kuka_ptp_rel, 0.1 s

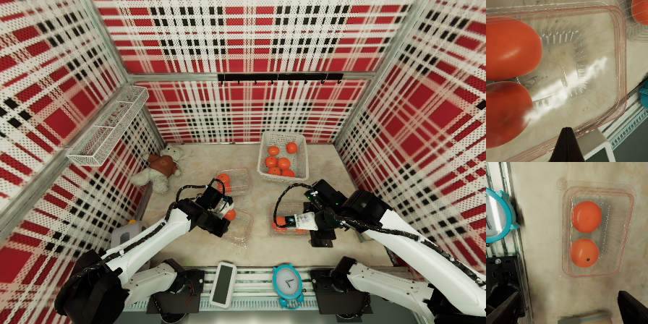R joints 39 62 64 -80 -1 -51, 143 -179 196, 14 14 -98, 99 0 14, 94. L joints -33 70 44 -48 19 -7, 166 128 98, 1 -41 -91, -49 -79 36, 0. Camera -51 54 796, 64 0 -77, -1 -100 0

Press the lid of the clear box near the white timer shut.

R: GRIP(94.4)
L: PTP_REL {A1 -0.09, A2 -0.68, A3 2.25, A4 -2.77, A5 0.51, A6 -0.10}
L: GRIP(40.0)
